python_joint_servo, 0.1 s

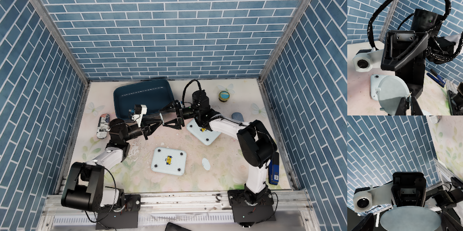R joints 32 111 71 28 -65 104, 329 80 223, -13 99 -9, -42 -14 -90, 74. L joints -11 81 30 51 58 -26, 306 98 228, 35 -94 -1, -84 -32 45, 4. Camera -112 43 980, 51 -1 -86, -4 -100 -1
right.servo_j([0.565, 1.944, 1.240, 0.481, -1.139, 1.814])
right.gripper.move(0.074)
left.servo_j([-0.198, 1.408, 0.515, 0.887, 1.013, -0.462])
left.gripper.move(0.004)

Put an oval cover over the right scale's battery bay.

right.servo_j([0.566, 1.942, 1.229, 0.481, -1.148, 1.812])
right.gripper.move(0.073)
left.gripper.move(0.000)
